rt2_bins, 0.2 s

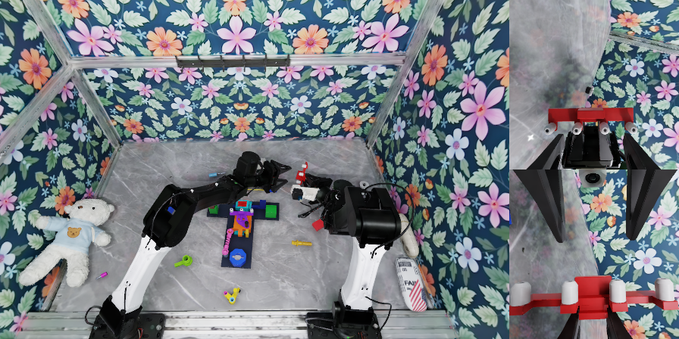R 472 -253 80, 87 45 -20, 33 -21 92, 23. L 475 -174 101, 36 -88 -32, 32 -20 93, 56. Camera -119 -67 883, 62 1 -78, 0 -100 -1

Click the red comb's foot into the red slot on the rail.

0 128 128 128 128 128 128 221 131 120 125 128 129 130 100
